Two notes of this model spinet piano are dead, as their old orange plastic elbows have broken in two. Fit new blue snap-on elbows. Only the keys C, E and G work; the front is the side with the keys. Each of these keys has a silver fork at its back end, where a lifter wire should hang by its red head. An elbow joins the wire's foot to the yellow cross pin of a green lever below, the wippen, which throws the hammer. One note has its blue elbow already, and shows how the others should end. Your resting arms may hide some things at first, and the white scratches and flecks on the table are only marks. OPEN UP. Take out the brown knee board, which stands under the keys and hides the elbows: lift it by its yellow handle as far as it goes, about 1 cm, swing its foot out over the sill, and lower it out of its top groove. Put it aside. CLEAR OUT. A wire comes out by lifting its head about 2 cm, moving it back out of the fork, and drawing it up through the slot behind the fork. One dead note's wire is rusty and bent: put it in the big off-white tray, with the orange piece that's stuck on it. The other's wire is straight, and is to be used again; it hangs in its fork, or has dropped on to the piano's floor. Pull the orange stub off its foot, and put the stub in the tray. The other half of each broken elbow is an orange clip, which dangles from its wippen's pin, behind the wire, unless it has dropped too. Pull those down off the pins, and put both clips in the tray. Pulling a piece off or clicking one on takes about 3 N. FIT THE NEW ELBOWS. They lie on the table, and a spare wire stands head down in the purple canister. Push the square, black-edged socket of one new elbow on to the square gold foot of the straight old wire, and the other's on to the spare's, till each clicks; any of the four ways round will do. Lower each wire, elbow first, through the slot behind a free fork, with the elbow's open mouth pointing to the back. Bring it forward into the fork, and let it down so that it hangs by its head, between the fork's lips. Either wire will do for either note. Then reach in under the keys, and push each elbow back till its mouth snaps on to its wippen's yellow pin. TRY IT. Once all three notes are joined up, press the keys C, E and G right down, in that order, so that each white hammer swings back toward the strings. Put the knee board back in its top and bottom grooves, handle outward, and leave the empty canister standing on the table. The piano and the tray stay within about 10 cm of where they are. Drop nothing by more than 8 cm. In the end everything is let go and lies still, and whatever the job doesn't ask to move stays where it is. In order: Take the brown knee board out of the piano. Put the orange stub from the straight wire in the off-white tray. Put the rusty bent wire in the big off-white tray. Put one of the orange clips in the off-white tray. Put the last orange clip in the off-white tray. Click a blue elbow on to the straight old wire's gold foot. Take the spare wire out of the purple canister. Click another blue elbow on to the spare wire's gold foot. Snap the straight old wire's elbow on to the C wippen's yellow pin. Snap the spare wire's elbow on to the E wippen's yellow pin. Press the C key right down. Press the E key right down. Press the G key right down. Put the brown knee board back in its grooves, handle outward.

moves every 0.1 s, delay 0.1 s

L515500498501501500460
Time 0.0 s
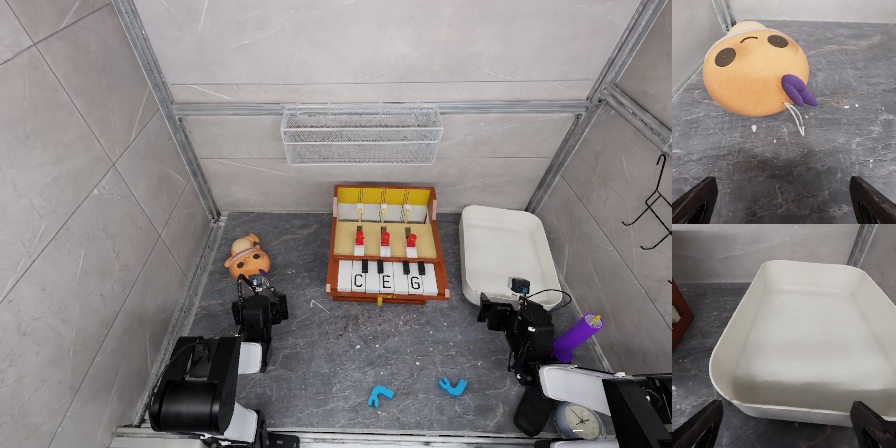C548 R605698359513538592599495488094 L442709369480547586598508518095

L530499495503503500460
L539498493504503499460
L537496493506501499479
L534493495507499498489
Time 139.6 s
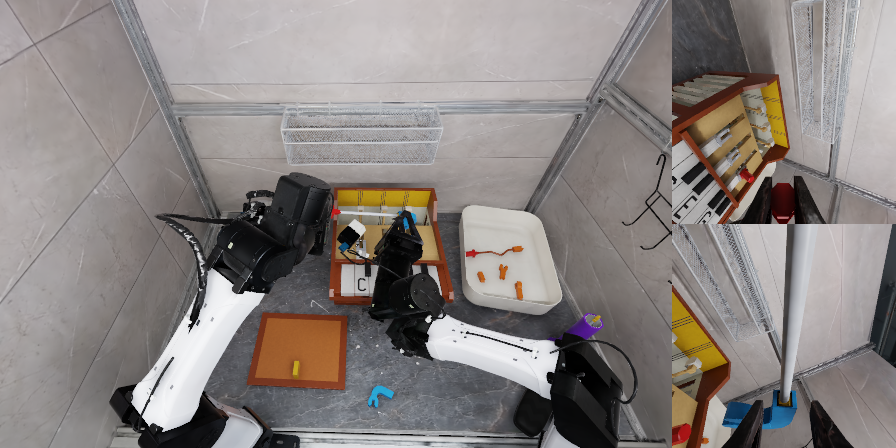C548 R531622362526480594523406473035 L491613360516550585518413547017

R492508473
R488511461
R491508468
R513507482500504505500 L502497499502502504490
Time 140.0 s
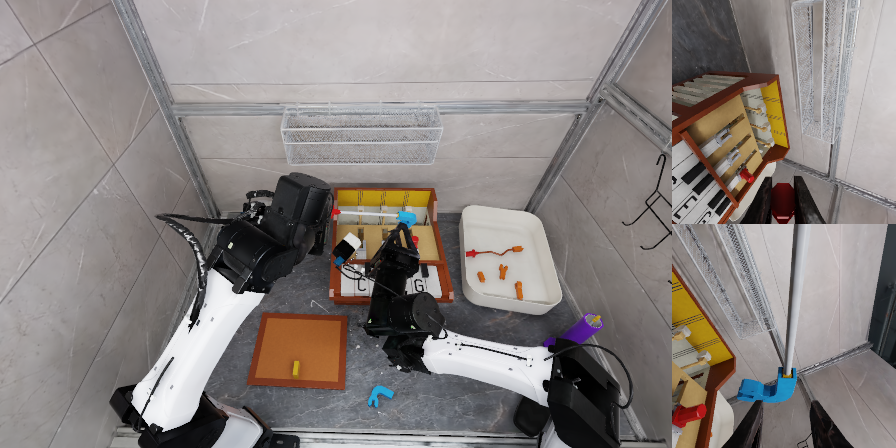C548 R528624353525480595523406474035 L491613360516550585518413547017

R532511495500507509500 L506496498505504507490
R545515500499508512500 L508494498507506510490
R537508499500506512500 L507495498507506509490
R537504498501505515500 L506494499507506509490
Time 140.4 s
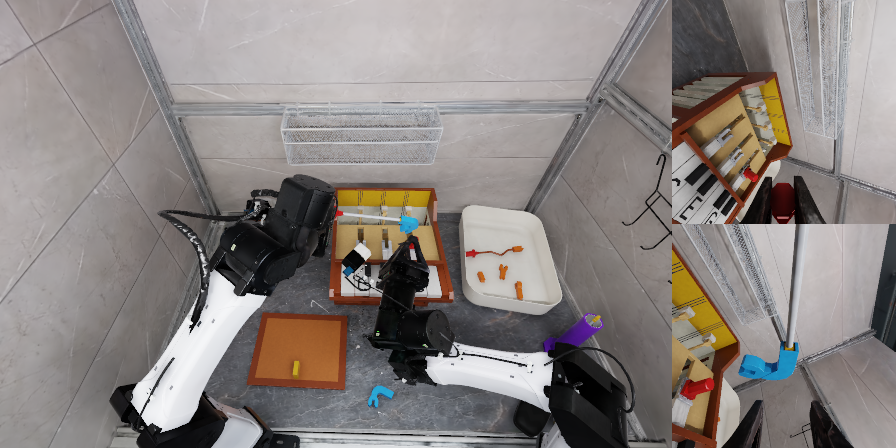C548 R536629350531482593527407473035 L493613360517548586525413544017

R537506498501505516500 L507492499508506510490
R542513499500506516500 L509491499509508511490
R532511501500505512500 L507493500508506509490
R531512501500505512500 L507493500508506510490
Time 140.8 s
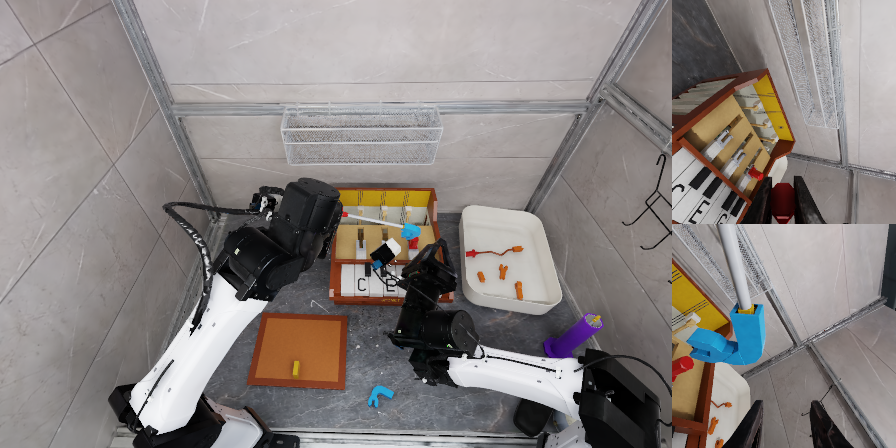C548 R549629349540487591539413470035 L496612359519545587536414536017

R532515502499505513500 L508491499509507510490
R539518501499506514500 L510491498510508511490
R530513501499504511500 L507493499508506509490
R528516501499504511500 L508492499509506509490
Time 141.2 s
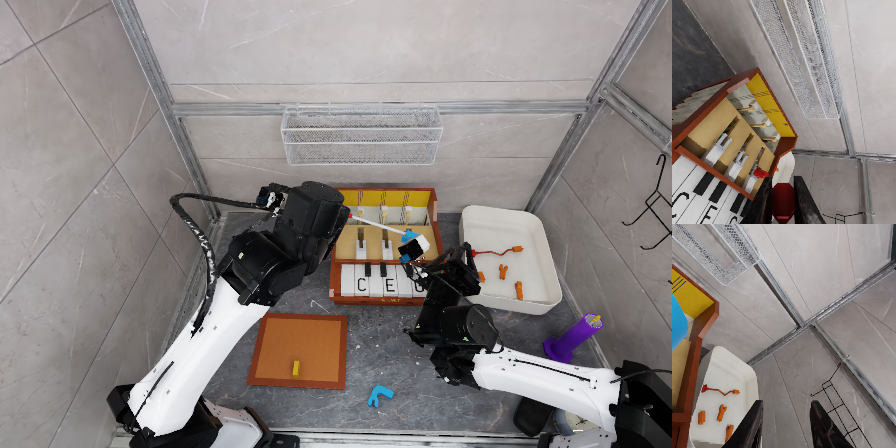C548 R561631348547492588549419466035 L498611358521541589546416528017

R529521502498505511500 L509491499509507510490
R536525502498506512500 L511491498510508512490
R526521501498505509500 L507491499508506509490
R526523499499505510500 L507491499509507509490
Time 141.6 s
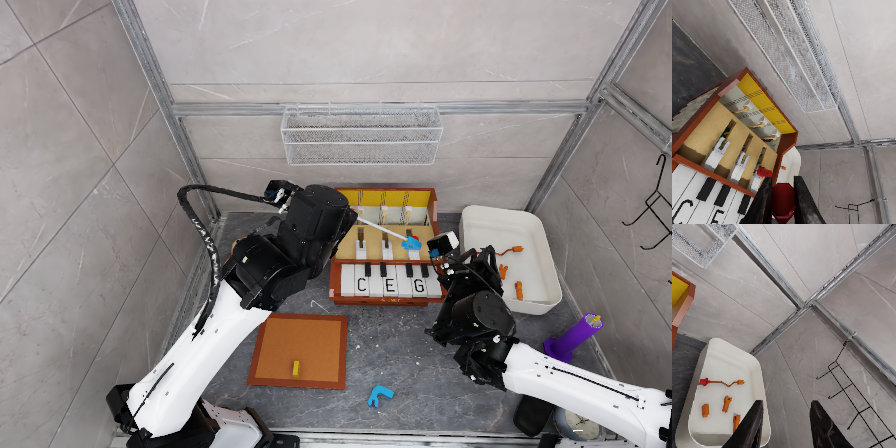C548 R572633348553497584557427462035 L501609358524537590556419519017

R528527498498506511500 L508491499510508510490
R532528497498507512500 L510492498510509511490
R538528494500509514500 L513490497511510512490
R537527492501510515500 L514489497511511513490
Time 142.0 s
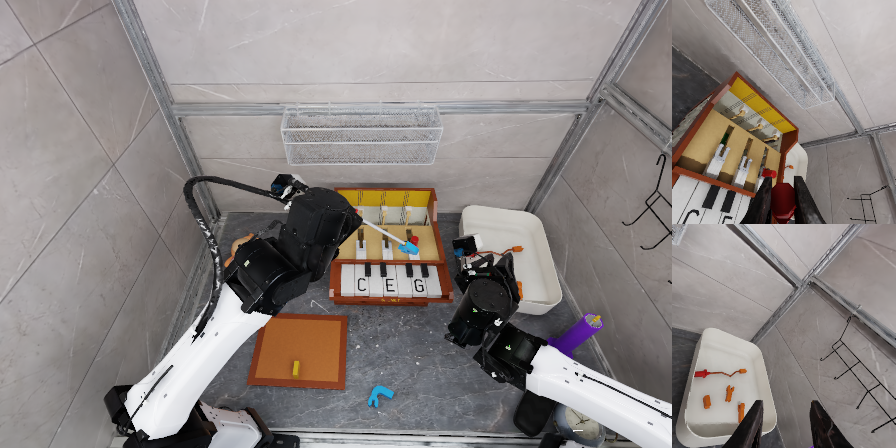C548 R582638347559504580562435457035 L503608358527533590565425509017

R530524493501508514500 L512491498510510512490
R531523491503509515500 L512491498511511513490
R533522489504511517500 L514492497511513514490
R528517490504510515500 L513492496510512512490
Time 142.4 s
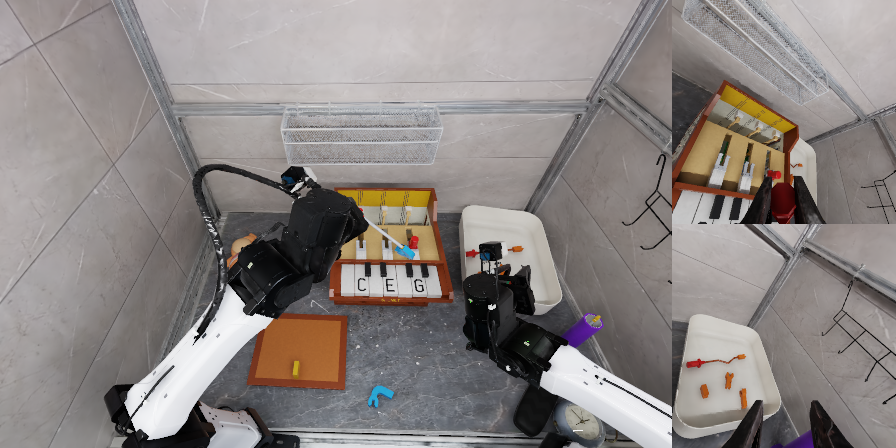C548 R593645345566511574566444449035 L506607357530530591575434497017

R529517487505511516500 L514491496511513512490
R531521484506512517500 L514491495512514513490
R526518486504510513500 L512492496510512511490
R528518485505512514500 L512491496510513512490
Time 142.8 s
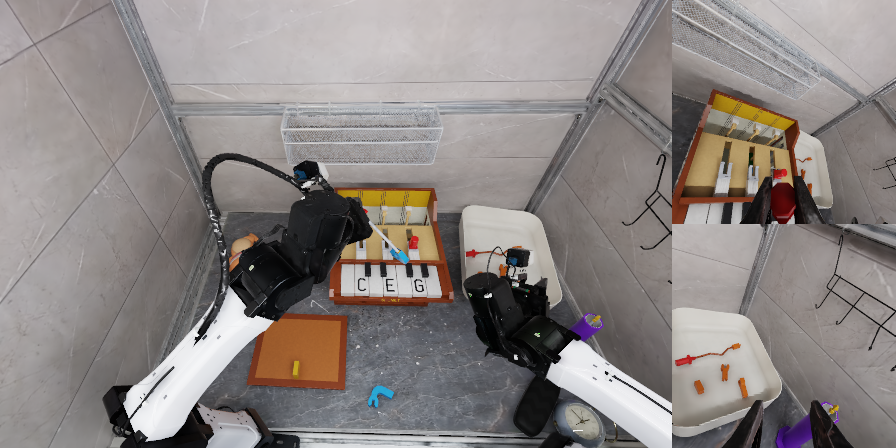C548 R602651341572518567567457439035 L508606357536527589582445483017

R529519483506513516500 L512491496511515513490
R524515486505511513500 L510492496510513511490
R526516485505512514500 L510492496511513511490
R528519483506513515500 L509492497512514513490
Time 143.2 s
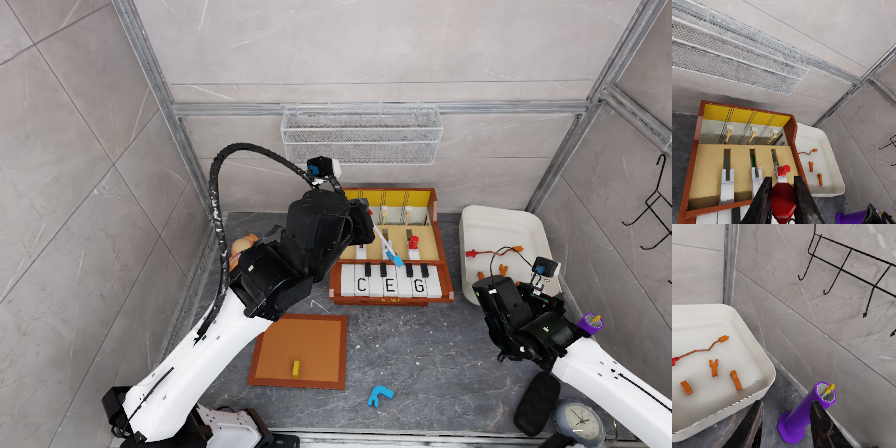C548 R610656337577525559564470429035 L511605356543525587585458470017

R524516485504511512500 L507493498510512510490
R526520483504512513500 L507493498511513511490
R528525482503513514500 L507494497511514513490
R522523485501510511500 L506494497510512510490
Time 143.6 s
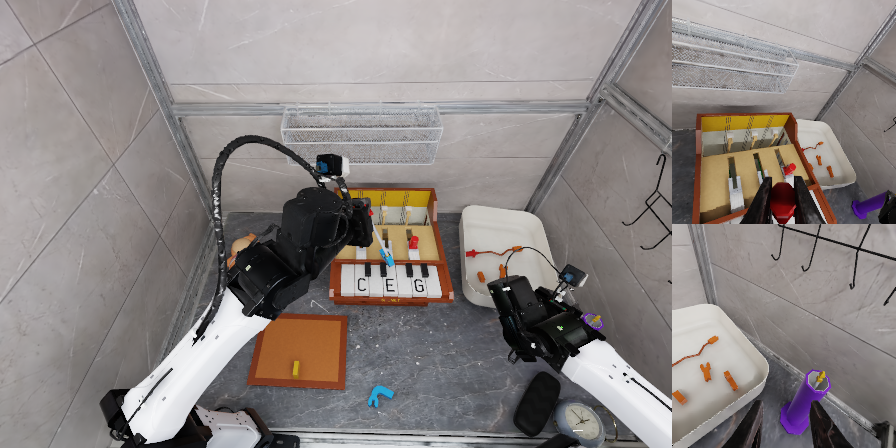C548 R619660334580532551558485420035 L512605356548524584586471459017

R525524484501511512500 L506494497510514511490
R526525484502512514500 L506493496511515513490
R521522487502510511500 L505493497510513510490
R511515492501506507500 L506493496511514511490
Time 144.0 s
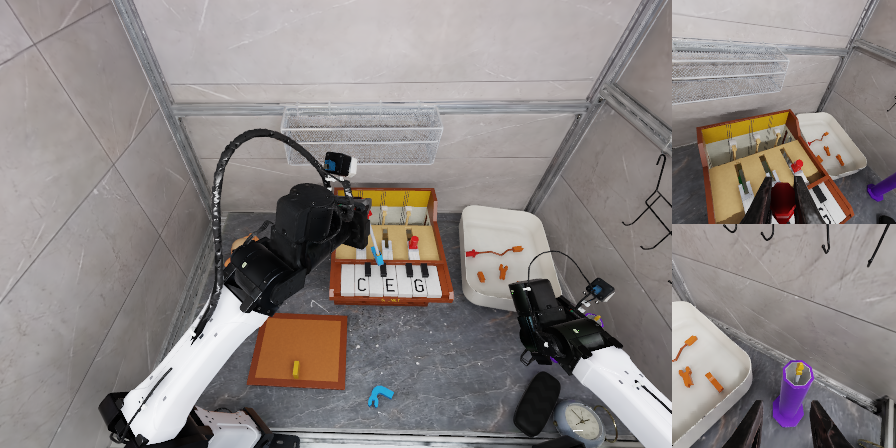C548 R628665329581541541547495412035 L513605356554524581584485448017

R501509498500501503500 L506493497512516513490
R499506499 L506493502513518516490
R500505498 L507494506513519517490
R500504498 L510498519510517515490
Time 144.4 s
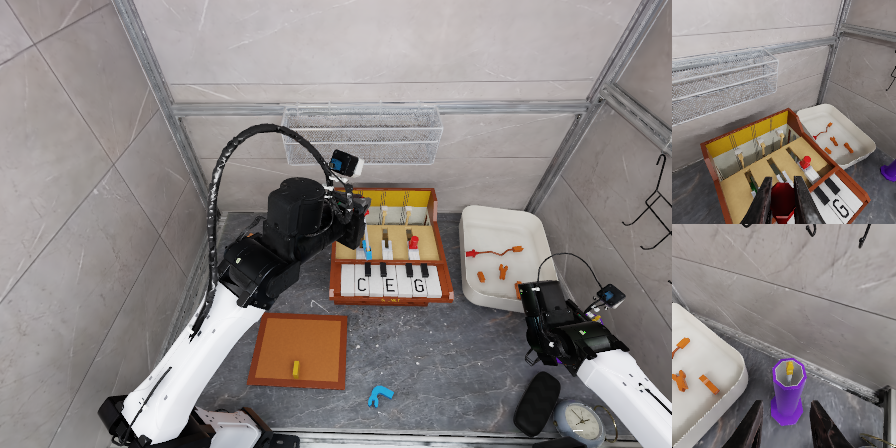C548 R629667328580544540545499411035 L512604357560524576578501438017

R501504498 L511505529505515512490
R501504498 L512508532502513509490
R500503498 L511510528500511506490
R500502498 L510508519499509503490
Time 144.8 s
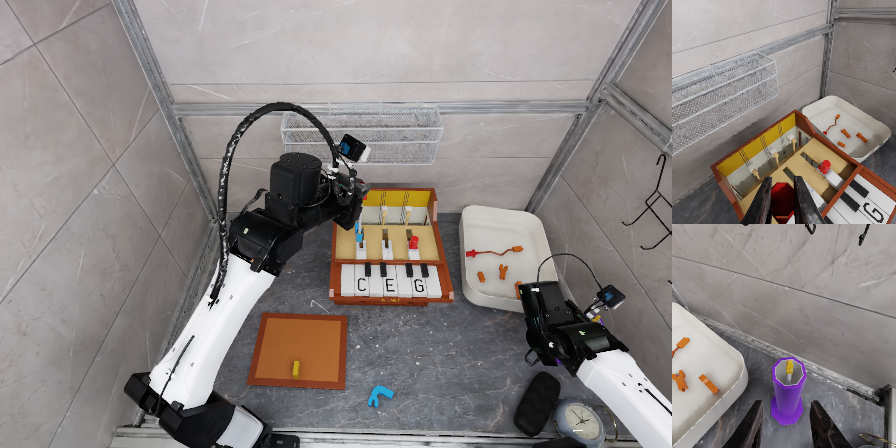C548 R629668328580544539544499410035 L513605368564528571571513431017

R500502499 L507505513499507501490
R500501499 L506501510499505500490
L505501509500505499490
L505501509500504499490
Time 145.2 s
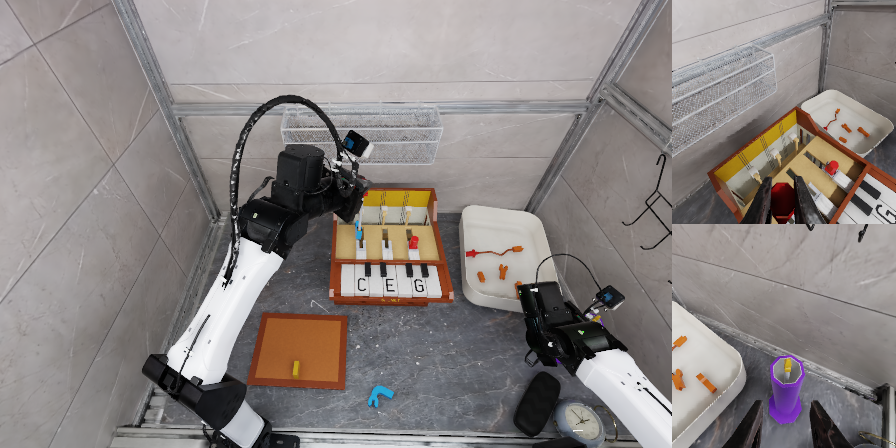C548 R630668327581545539544498410035 L514608374566531568568513428017

L504502508499504499490
L505502509500503499490
L505501509500503499490
L504501509500503499490
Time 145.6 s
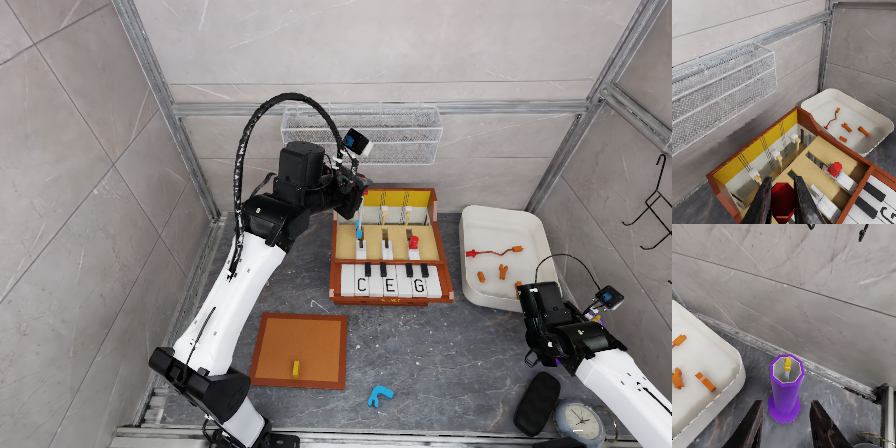C548 R629669327581545539544497410035 L514610376566533567568512428017

L504499507500503499490
L504497504501503499490
L504497501501503499490
L503497500501503499490
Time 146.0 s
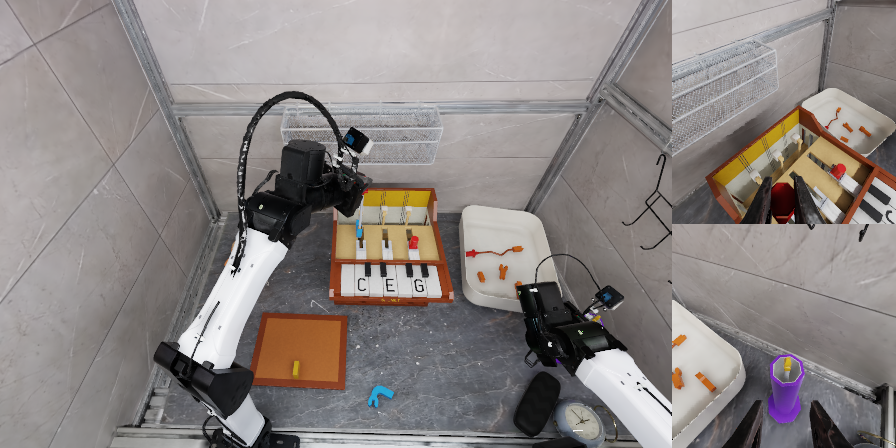C548 R629669327581545539544497410035 L515610378566533567568511428017

L503497500501503499490
L504497500501503499490
L503497500
L502498501
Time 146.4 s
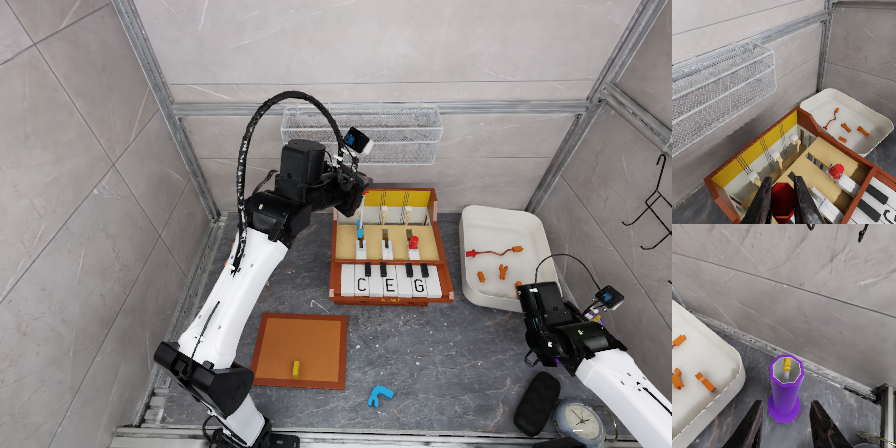C548 R629668327581545538544497410035 L515610378567533566567511427017

L501499501
hold
hold
L500498501
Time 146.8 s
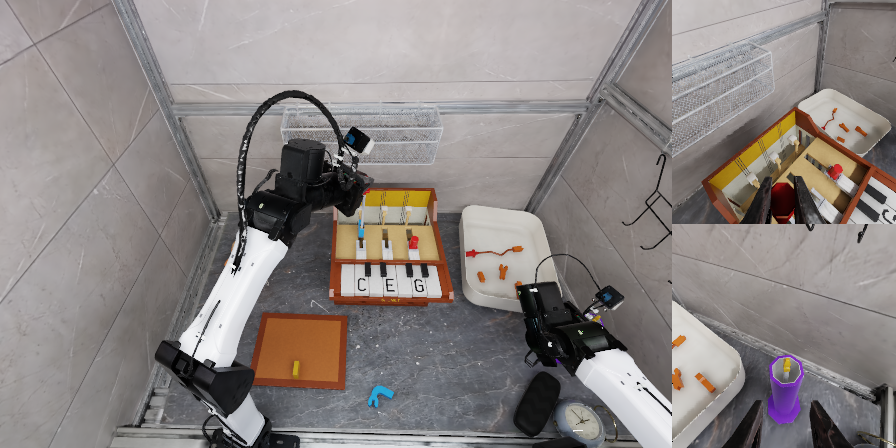C548 R630668327581545538544497410035 L516610378568533565566511426017

L500498501
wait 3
R513505506500494501500 L499501502
R526511511500488501500 L499502502
R524511512500487501500 L499503502
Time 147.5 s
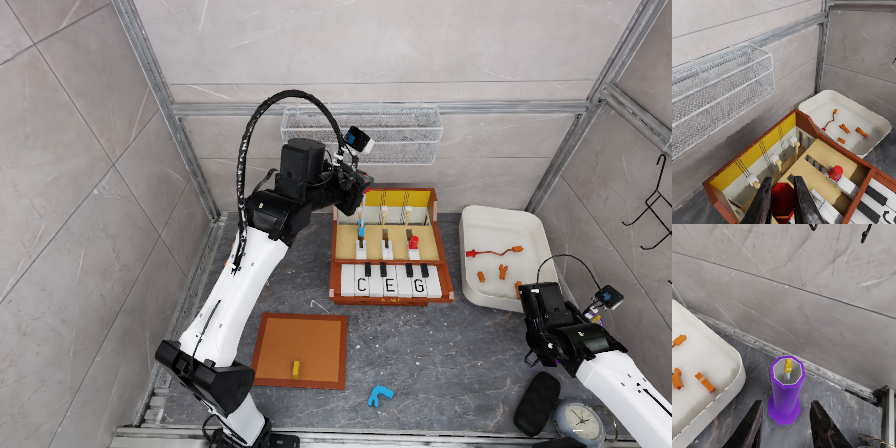C548 R632670327581545538545496411035 L515609378568532566566512426017

R518506522502487501500 L500507501
R511503532503487500500 L501509501
R512506529503490501500 L501511500
R507504520503492501500 L500512499
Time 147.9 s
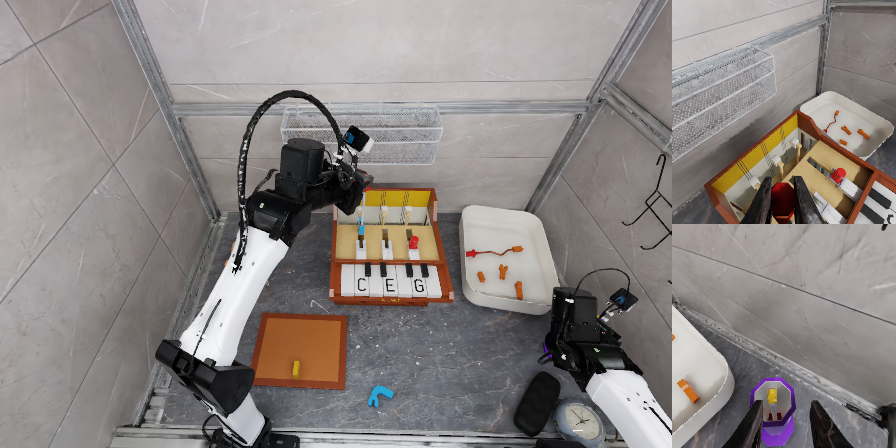C548 R640674329578546541549495413035 L516610379568531566566512426017

R500498516504493501500 L499511498
R497497512504494501500 L499510497
R497498509503495501500 L498505496499500500490
R498499507502496501500 L497500497497500499490
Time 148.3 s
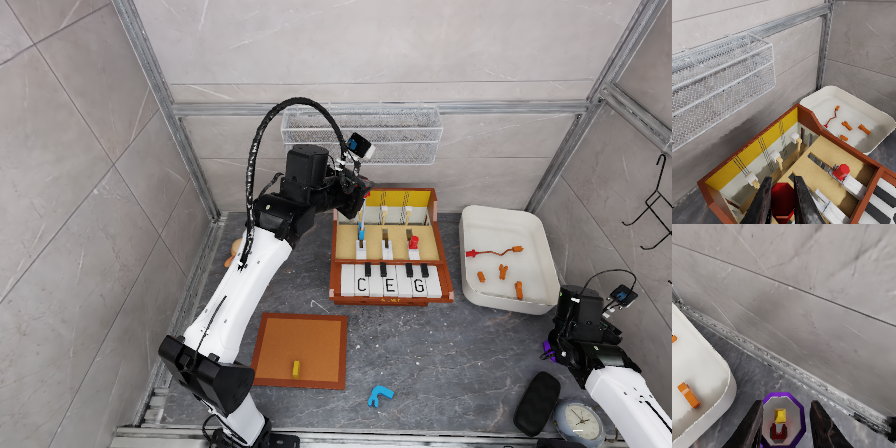C548 R642675331577546544552496414035 L516615381568534565566511426017

R498500506502496501500 L497498499495500499490
R498500505502497501500 L497499499495500499490
R499500503 L499506501493500500490
L500515501491501501490
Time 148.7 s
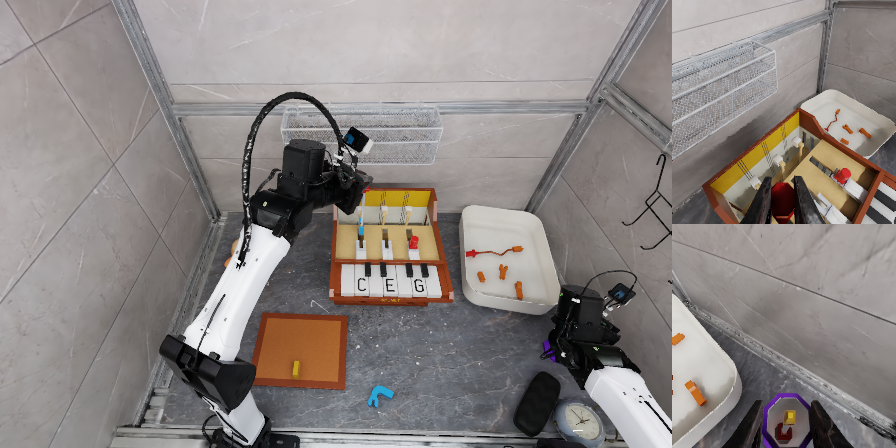C548 R641675333575546547554497416035 L516612381568532566566511426017

L500518501491500501490
L500519500493500501490
L500516498494500500490
L500515497495500500490
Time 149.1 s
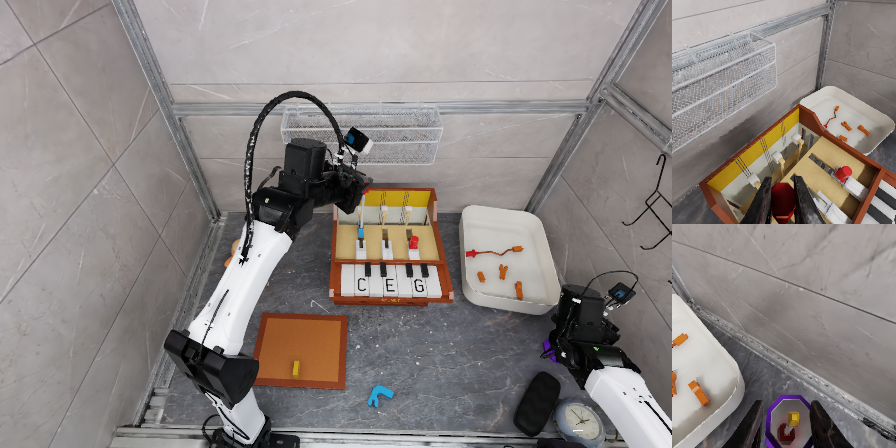C548 R641675333575546548555498416035 L516615383568535564566508425017

L500510497496500500490
L499510497496500501490
L499510497496500501490
L499510497496500501490
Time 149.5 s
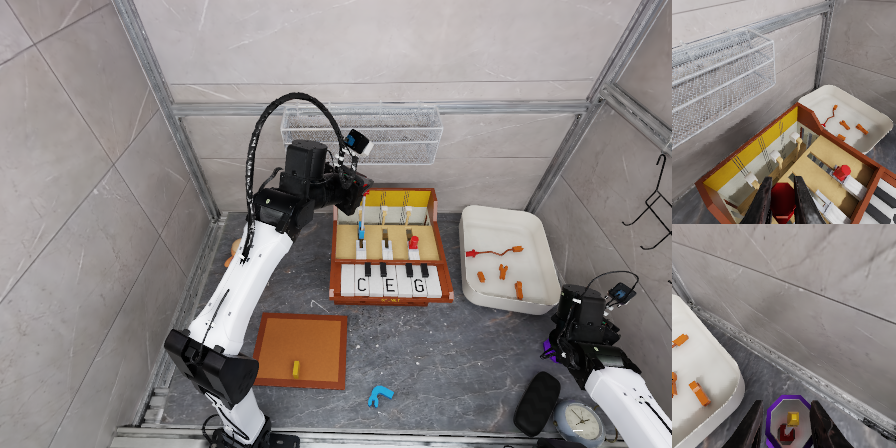C548 R641674333575546548555498416035 L516615383569535564566508425017

L499510497496500501490
L499509498496500501490
L499509498496500501490
L499509498496500501490
L500508498496500501490
L500508499496499501490
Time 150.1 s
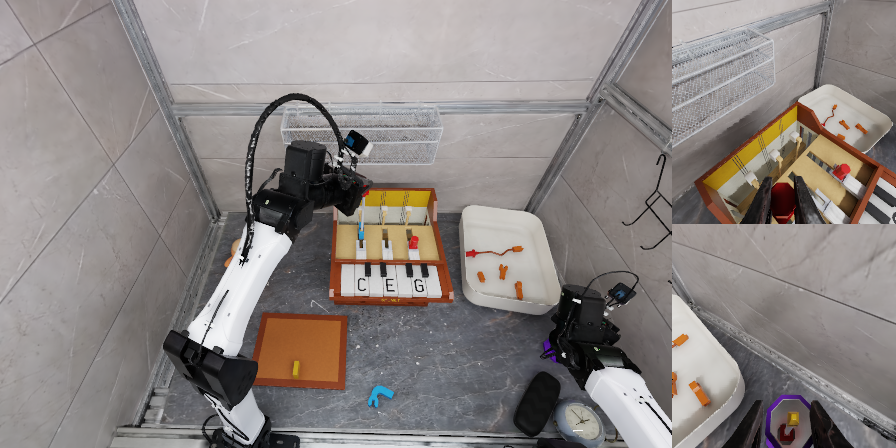C548 R641674333575546548555498416035 L516616382569535564566507425017

L500507499497499501490
L500507499497499501490
L500507499
L500506500
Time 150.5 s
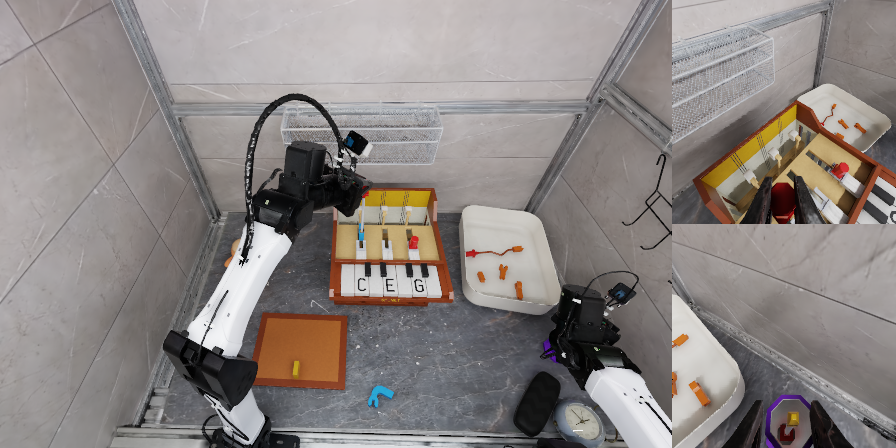C548 R641674333575546548555498416035 L516616382569536563566506425017

L499505501
L499501502
L501494500
L501493500
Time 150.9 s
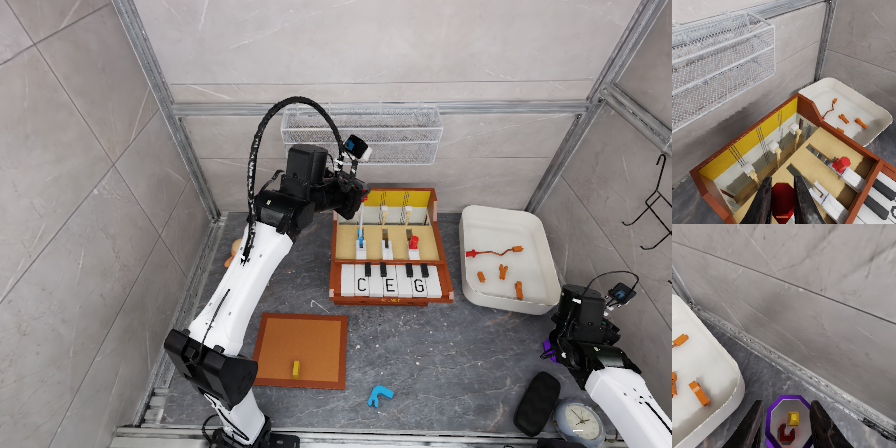C548 R641674333575546548555498416035 L515619382567539563567505426017

L500493500
L500493500
L500494500
L500494500
L500494500
L500494500
L500507502
L500519503501501499490
L501531502
L501531500501501499490
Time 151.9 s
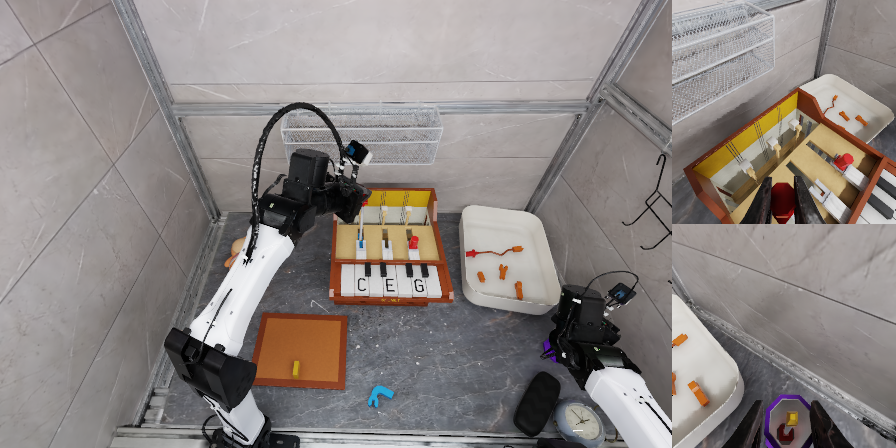C548 R641675333575546548555498416035 L516625382567542561566503425017

L500522496504500497490
L499513492507500496490
L499510490509500496490
L499510491509500496490
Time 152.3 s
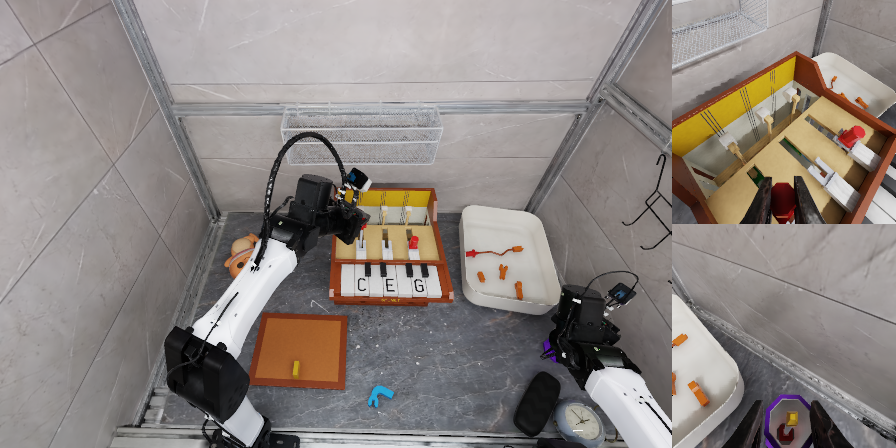C548 R641675333575546548555498416035 L515641380567547558566499425017

L499512496509499496490
L499512500508499497490
L500508502508499497490
L500497503508499497490
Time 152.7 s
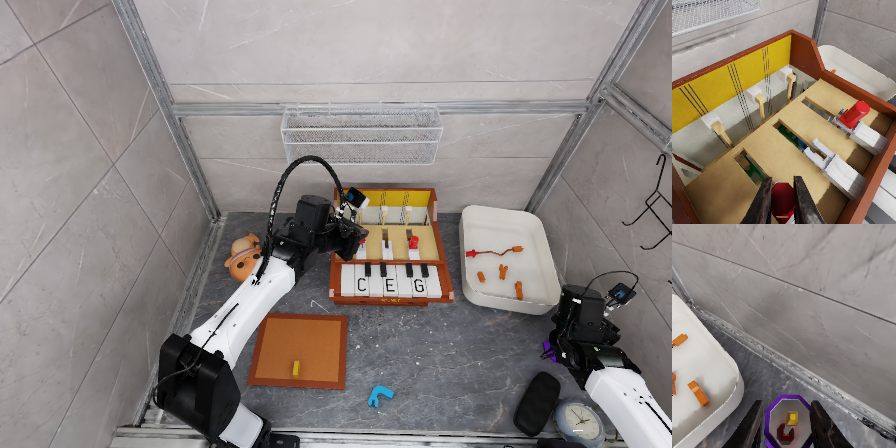C548 R641675333575546548555498416035 L515651377567546557565499424017

L500493503509499497490
L499492502509499497490
L499496502508499497490
L499497501507499498490
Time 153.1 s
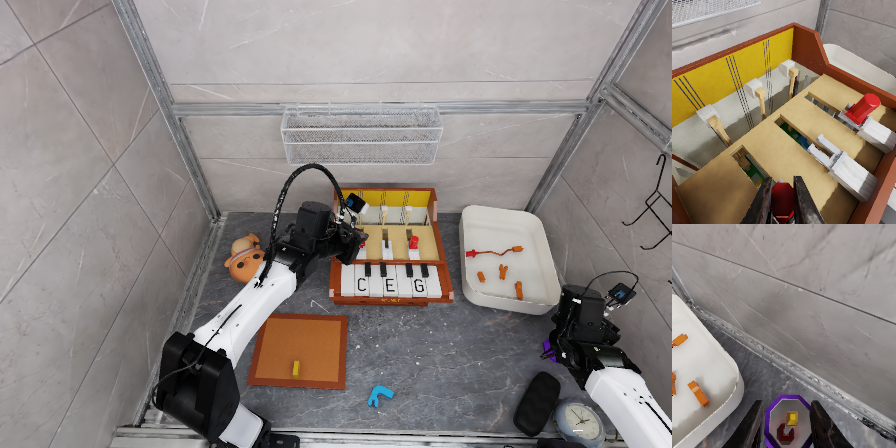C548 R641675333575546548555498416035 L515654378567545559566500425017

L499498501506499498490
L499497501506499498490
L499498501506499498490
L499499501505499499490
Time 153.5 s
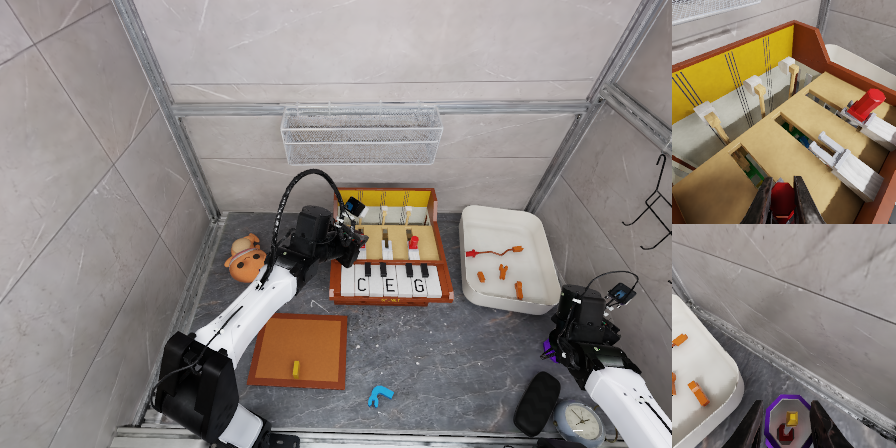C548 R641675333575546548555498416035 L515656378568543560566501425017

L499499501504499499490
L499499501503499499490
L499499500503499499490
L499499501503499499490
R500500500500500500464 L499499501503499500520
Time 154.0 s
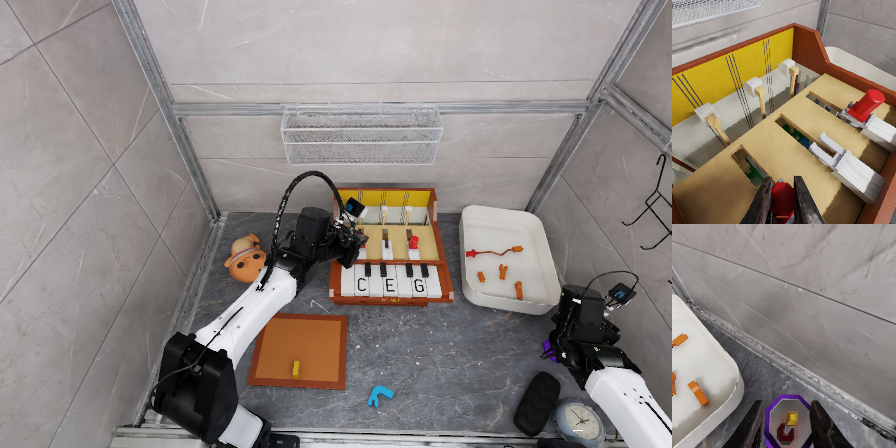C548 R641675333575546548555498416035 L515656378568542560566501425017

R500500500500500500464 L499499500502499500520
R500500500500500500486 L499499500502500500517
R500500500500500500494 L500497500
R500500500500500500494 L501494500
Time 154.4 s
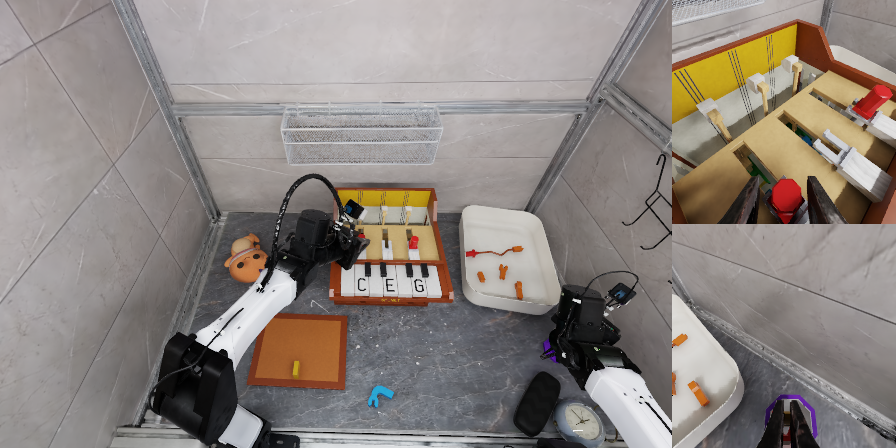C548 R641675333575546548555498416006 L514657378567542561567502426035

R500500500500500500494 L501494500
L493485492501500497500
L485475484501499494500
L480470478500499493500
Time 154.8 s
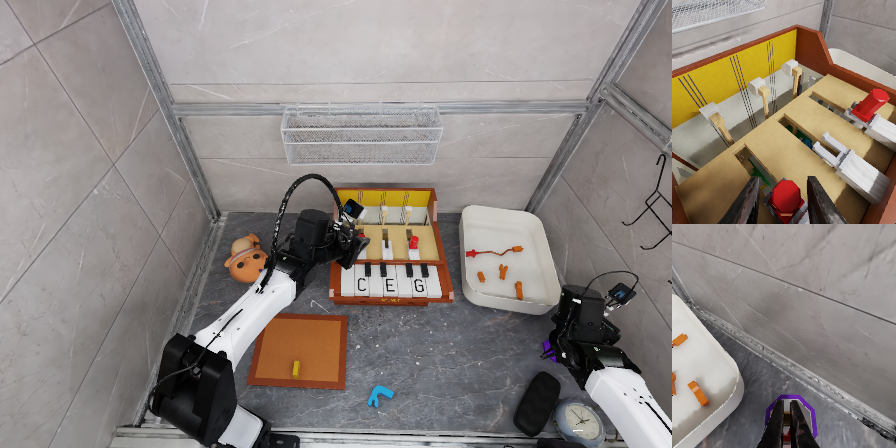C548 R641675333575546548555498416006 L514654377568539562567503426035

L482475478498497487500
L486486481495496482500
R501485499 L490497485493496478500
R501470498 L492494489494495475500
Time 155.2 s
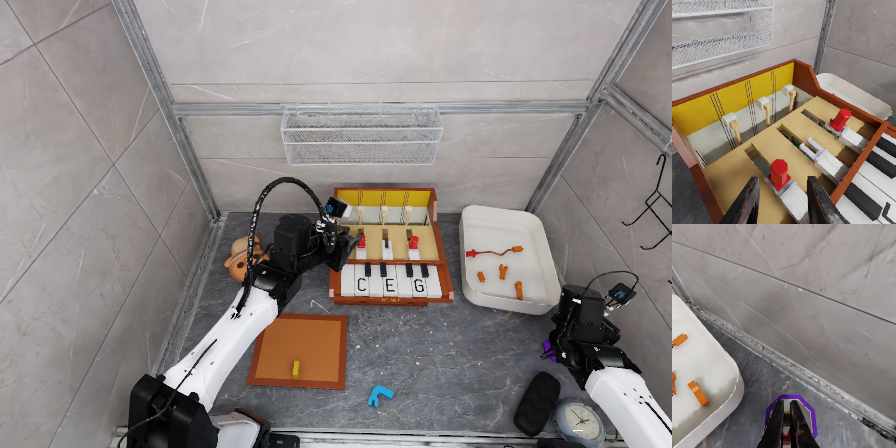C548 R641675333575546548555498416006 L508645370569529566570496428035

R501470499 L495489495497496480500
R500461501 L496482495499496479500
R500460501 L495480494500496478500
R500464501 L495486494499497481500
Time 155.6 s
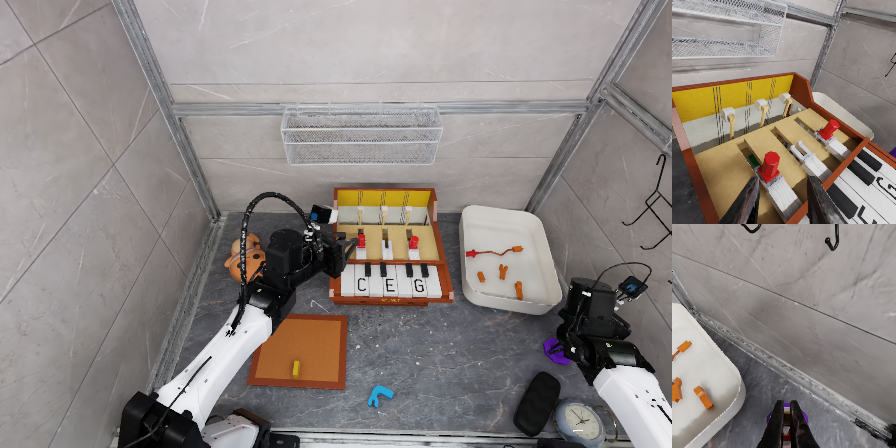C548 R641666333575545548554498416006 L507643367571517569571480432035

R500460501 L494485494499496481500
R500461500 L493483495500495479500
R500467501 L493487496499495482500
R500464501 L492486495499494481500
